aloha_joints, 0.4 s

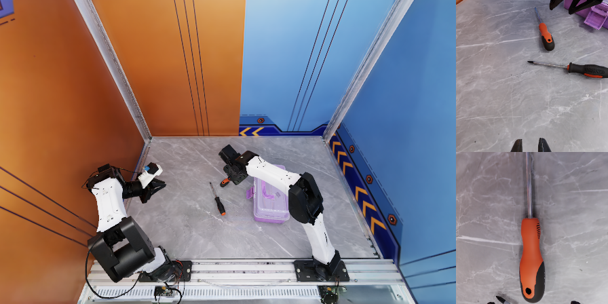R joints 45 127 110 -52 10 91, 392 36 102, 39 12 -91, -68 -63 -38, 49. L joints 35 80 68 -76 55 91, 269 327 220, 49 -65 -57, -81 -58 -4, 11. Camera -126 57 880, 65 0 -76, 0 -100 0
[0.611, 1.392, 1.183, -1.329, 0.964, 1.584, 0.12, 0.779, 2.215, 1.922, -0.903, 0.183, 1.591, 0.53]

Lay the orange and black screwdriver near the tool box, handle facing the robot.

[0.605, 1.406, 1.185, -1.342, 0.955, 1.574, 0.12, 0.787, 2.222, 1.927, -0.866, 0.139, 1.591, 0.54]
